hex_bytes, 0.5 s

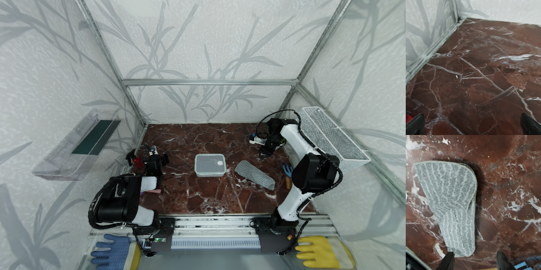R 359 660 394, -13 99 -7, 63 14 76, 42. L -308 722 420, -35 42 84, 93 6 36, 95. Camera 801, 0 77 64, 100 0 0

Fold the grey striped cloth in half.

8047FC8098157F57FF8D7800800800800800800000
